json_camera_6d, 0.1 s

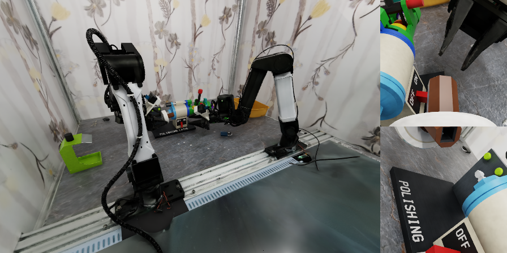R 5 -33 774, -97 10 24, 1 -92 40, 33. L -126 -37 714, 84 2 54, 41 64 -66, 63. Camera 430, 0 -88 -48
{"right": {"position": [0.005, -0.033, 0.774], "rotation": [-0.257, -0.388, -0.885, 0.006, -0.916, 0.400], "gripper": 0.033}, "left": {"position": [-0.126, -0.037, 0.714], "rotation": [0.353, -0.772, -0.529, 0.407, 0.635, -0.656], "gripper": 0.063}}

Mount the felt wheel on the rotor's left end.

{"right": {"position": [0.005, -0.033, 0.774], "rotation": [-0.257, -0.388, -0.885, 0.006, -0.916, 0.400], "gripper": 0.034}, "left": {"position": [-0.152, -0.040, 0.737], "rotation": [0.491, -0.546, -0.679, 0.361, 0.837, -0.412], "gripper": 0.023}}
